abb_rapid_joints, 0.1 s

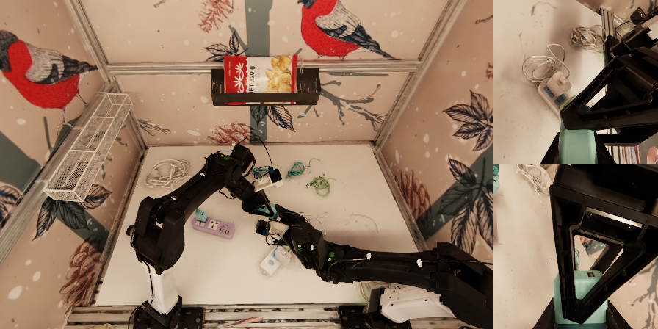R joints 61 77 32 26 35 -44, 264 -20 189, 87 41 -27, 45 -43 78, 41. L joints -30 107 92 -63 50 38, 268 -1 195, -28 -72 -64, -88 -7 46, 26. Camera -119 68 882, 64 0 -77, -1 -100 -1
T_ROB_R: MoveAbsJ [61.3,76.8,32.5,25.6,34.8,-43.8], vmax, fine, tool0;
T_ROB_R: g_MoveTo 40.8;
T_ROB_L: MoveAbsJ [-30.4,107.0,91.9,-62.5,50.0,38.2], vmax, fine, tool0;
T_ROB_L: g_MoveTo 25.7;

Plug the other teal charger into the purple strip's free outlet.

T_ROB_R: g_MoveTo 57.6;
T_ROB_L: g_MoveTo 0.0;
